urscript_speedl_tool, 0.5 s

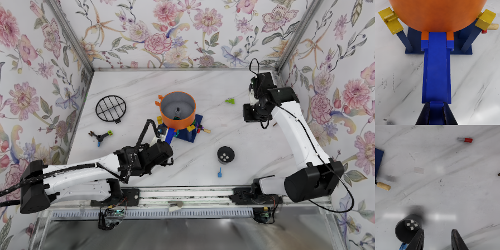R 261 691 434, -1 95 31, 100 0 3, 31. L -100 771 333, 23 72 65, 94 0 -33, 14. Camera 903, 0 87 50, 100 0 0

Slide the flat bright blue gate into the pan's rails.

speedl(in_tool([0.000, 0.000, 0.000, 0.00, 0.00, 0.00]), a=5) # right
rq_move(172) # right
speedl(in_tool([-0.010, -0.005, 0.001, 0.00, -0.06, 0.01]), a=5) # left
rq_move(224) # left
